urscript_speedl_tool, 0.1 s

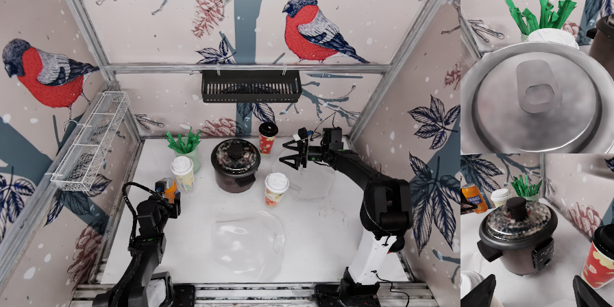R 217 695 575, -92 27 28, 31 10 94, 79. L -227 764 424, 8 35 93, 100 2 -10, 61. Camera 908, 0 77 63, 100 0 0

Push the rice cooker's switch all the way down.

speedl(in_tool([-0.209, 0.062, 0.114, 0.05, 0.05, 0.12]), a=5) # right
rq_move(30) # right
speedl(in_tool([-0.080, -0.105, 0.165, 0.48, -0.09, -0.19]), a=5) # left
rq_move(198) # left
